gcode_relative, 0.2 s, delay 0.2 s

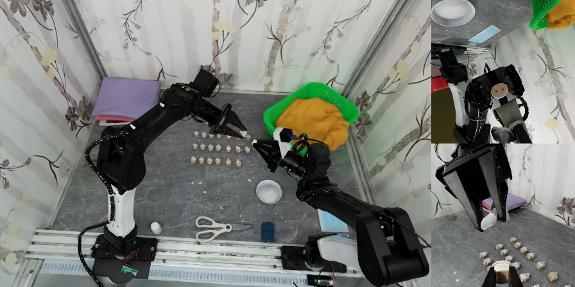R 300 -109 213, 53 85 -4, 85 -53 -6, 13. L 321 -50 247, -25 -87 -43, 84 -41 35, 19. Camera -155 18 877, 56 1 -83, 5 -100 2

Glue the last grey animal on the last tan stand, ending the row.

T1 G91 G1 X0.9 Y-0.3 Z-0.1 A0.0 B-0.2 C-0.1 S7.8
T2 G91 G1 X-0.2 Y-0.4 Z0.2 A0.0 B0.0 C0.0 S13.7
